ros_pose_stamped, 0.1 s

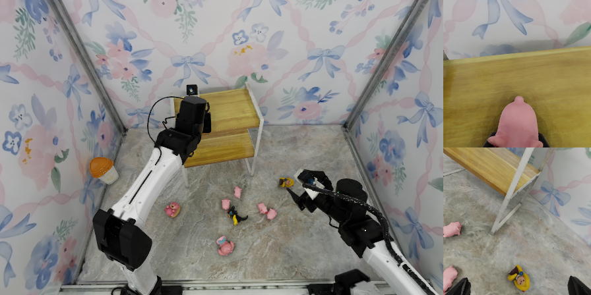R 302 -182 223, 80 47 -37, 59 -71 38, 79. L 500 151 346, 90 -1 -43, -1 -100 0, 32. Camera -79 63 907, 61 1 -79, -1 -100 -2
right_pose: {position: {x: 0.3015, y: -0.1818, z: 0.2228}, orientation: {x: -0.738, y: -0.378, z: -0.558, w: 0.029}}
right_gripper: {position: 0.0786}
left_pose: {position: {x: 0.4997, y: 0.1508, z: 0.3461}, orientation: {x: 0.844, y: -0.004, z: 0.536, w: 0.000}}
left_gripper: {position: 0.0320}

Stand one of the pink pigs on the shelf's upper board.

right_pose: {position: {x: 0.3015, y: -0.1818, z: 0.2227}, orientation: {x: -0.738, y: -0.378, z: -0.558, w: 0.029}}
right_gripper: {position: 0.0785}
left_pose: {position: {x: 0.5000, y: 0.1494, z: 0.3499}, orientation: {x: 0.841, y: -0.004, z: 0.540, w: 0.000}}
left_gripper: {position: 0.0415}
